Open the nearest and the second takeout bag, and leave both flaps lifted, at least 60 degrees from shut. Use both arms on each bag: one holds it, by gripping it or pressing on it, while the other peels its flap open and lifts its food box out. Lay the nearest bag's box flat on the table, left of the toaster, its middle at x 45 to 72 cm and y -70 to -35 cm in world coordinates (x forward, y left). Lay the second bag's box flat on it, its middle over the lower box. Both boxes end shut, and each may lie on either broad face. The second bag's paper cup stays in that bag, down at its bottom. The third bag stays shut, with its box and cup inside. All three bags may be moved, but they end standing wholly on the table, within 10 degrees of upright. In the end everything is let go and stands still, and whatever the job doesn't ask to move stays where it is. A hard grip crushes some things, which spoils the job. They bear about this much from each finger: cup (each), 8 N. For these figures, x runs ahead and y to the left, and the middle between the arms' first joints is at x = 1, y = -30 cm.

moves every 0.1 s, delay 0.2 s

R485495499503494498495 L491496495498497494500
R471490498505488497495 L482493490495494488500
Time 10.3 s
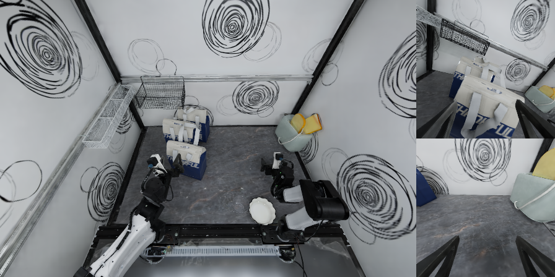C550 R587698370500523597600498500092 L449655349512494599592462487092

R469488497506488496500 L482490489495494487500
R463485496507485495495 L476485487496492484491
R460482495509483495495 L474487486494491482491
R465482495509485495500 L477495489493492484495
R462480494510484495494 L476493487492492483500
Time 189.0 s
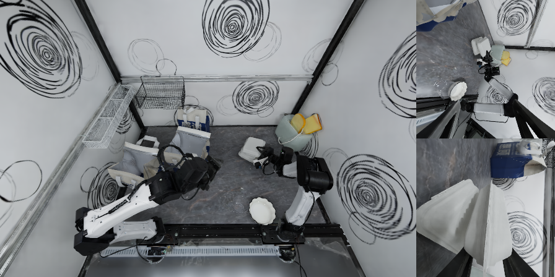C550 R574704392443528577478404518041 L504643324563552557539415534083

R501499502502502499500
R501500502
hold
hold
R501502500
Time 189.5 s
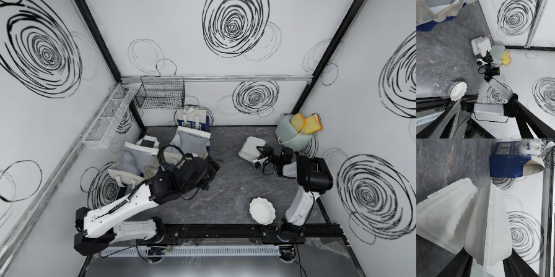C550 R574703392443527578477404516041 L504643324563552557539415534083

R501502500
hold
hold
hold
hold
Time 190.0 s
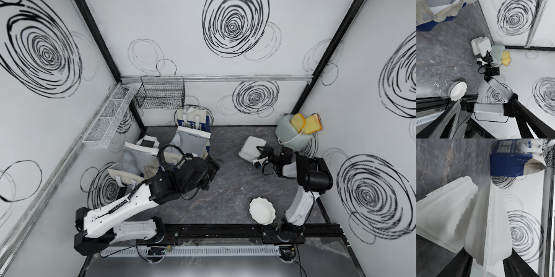C550 R574704393444527579477404516041 L504643324563552557539415534083

hold
R500506500
R500511500
R500512500
R500509499
R500501500501500500514
R499498500500500500507
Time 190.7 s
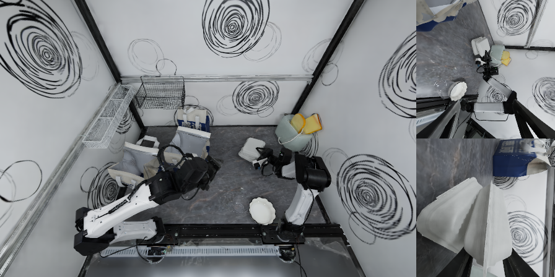C550 R574707393444527578477404517041 L504643324563552557539415534083

R499497500497504498510
R499497501494508497500
R499495501491511496510
R502491501491513495507
R505492501490515494510
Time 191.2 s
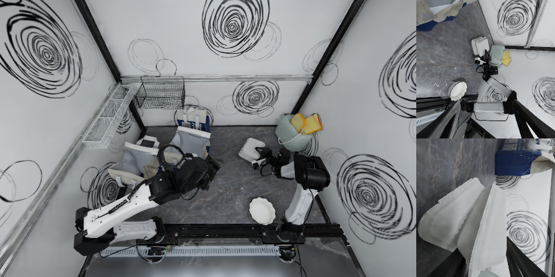C550 R573708393447531579476405520055 L504643324563552557539415534083

R507495500489516494507
R510497496491513496506
R513497492493510497500
R516496489496507498500
R516495486498504499500
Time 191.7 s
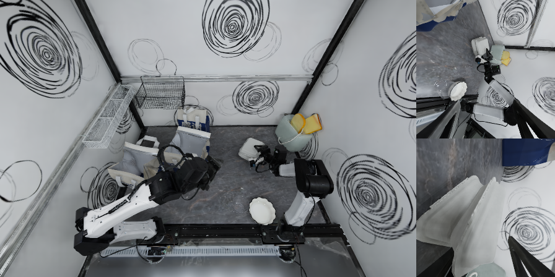C550 R573707393461542582473410534068 L504643324563552557539415534083

R515494485
R516492485
R514490485
R512489485
R512482484502500499500
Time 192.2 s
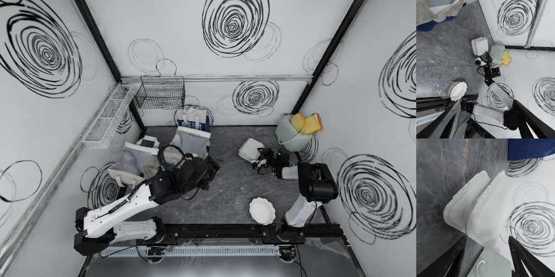C550 R577708387466546582475411539068 L504643324563552557539415534083

R512476483502501499500
R512470482502502499500
R513469481502502500500
R513470481500504500500
R512471481498506500500
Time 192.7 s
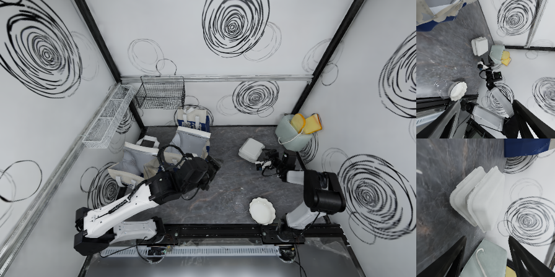C550 R582701382469544584476411537068 L504643324563552557539415534083

R510469481498508500500
R512469482497510501500
R511479487497508501500
R509490493496506501500
R508497497497504501500
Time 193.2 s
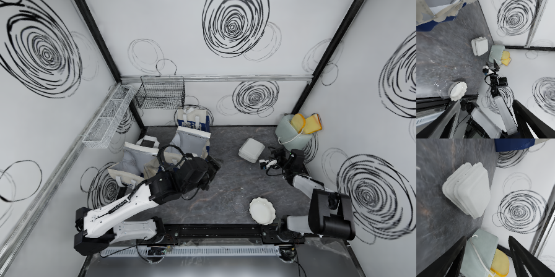C550 R585688376475542587477410537068 L504643324563552557539415534083

R507496499498503500500
R506493500
R506492501
R505491501
R503492500
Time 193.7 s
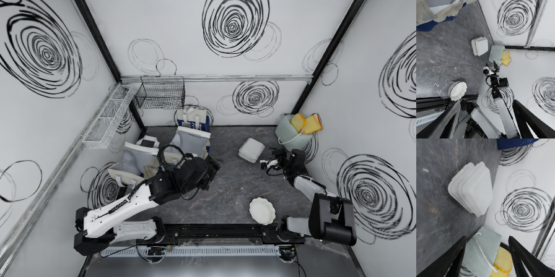C550 R586689374477546586479411542068 L504643324563552557539415534083

R501494500
R500496500
hold
hold
hold
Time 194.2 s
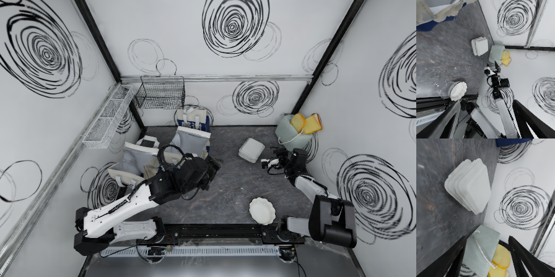C550 R587687375478545587479411541068 L504643324563552557539415534083

hold
hold
hold
hold
hold
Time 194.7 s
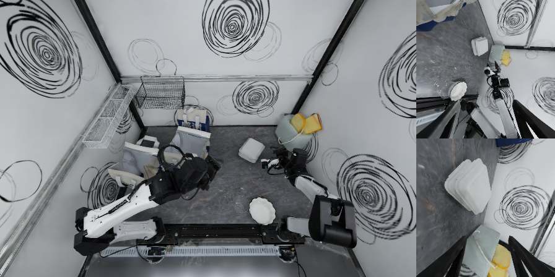C550 R587687375478545587479411541068 L504643324563552557539415534083

hold
hold
hold
hold
hold
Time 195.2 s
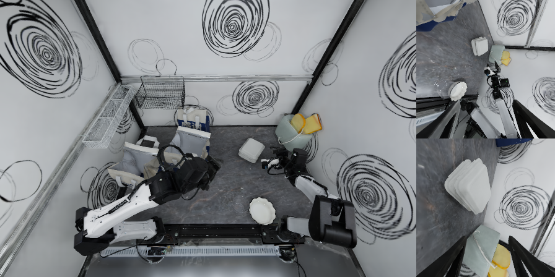C550 R587687375478545587479411541068 L504643324563552557539415534083

done
